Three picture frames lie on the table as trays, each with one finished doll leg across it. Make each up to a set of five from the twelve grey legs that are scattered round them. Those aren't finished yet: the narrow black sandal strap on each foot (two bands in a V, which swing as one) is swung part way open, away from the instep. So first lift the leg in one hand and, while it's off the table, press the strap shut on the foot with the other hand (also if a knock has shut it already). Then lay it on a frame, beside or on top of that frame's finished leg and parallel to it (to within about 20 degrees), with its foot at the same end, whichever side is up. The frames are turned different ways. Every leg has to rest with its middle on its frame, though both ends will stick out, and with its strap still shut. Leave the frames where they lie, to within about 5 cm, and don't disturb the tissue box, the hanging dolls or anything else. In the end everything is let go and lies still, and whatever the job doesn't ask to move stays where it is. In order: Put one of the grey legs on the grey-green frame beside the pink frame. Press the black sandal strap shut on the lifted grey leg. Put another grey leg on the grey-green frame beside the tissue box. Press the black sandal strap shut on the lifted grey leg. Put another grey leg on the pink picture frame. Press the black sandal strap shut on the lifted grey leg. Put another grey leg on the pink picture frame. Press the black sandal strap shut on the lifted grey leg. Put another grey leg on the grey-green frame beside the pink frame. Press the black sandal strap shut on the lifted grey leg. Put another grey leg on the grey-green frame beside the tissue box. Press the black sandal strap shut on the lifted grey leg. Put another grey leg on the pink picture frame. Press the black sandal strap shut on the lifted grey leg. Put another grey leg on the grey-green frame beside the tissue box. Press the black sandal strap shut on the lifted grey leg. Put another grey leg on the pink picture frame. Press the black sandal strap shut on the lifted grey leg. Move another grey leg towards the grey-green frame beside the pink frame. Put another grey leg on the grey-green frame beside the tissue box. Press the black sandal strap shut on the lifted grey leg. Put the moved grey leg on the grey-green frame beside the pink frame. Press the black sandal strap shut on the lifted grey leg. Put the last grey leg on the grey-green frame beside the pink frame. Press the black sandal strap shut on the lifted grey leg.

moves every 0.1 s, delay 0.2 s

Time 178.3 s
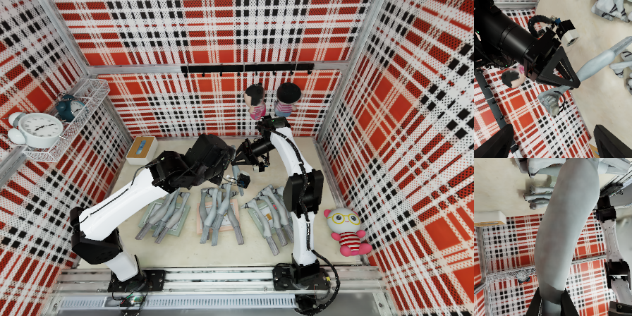C551 R492658370414547481515488402017 L485633354536560572456579457079

hold
hold
hold
hold
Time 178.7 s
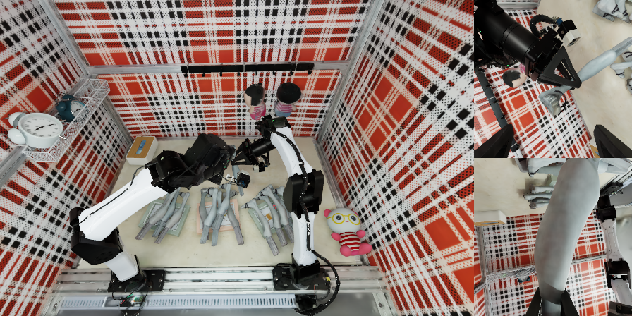C551 R492658370414547481515488402017 L485632354536559572456579457079

hold
hold
hold
L507513517501503499500
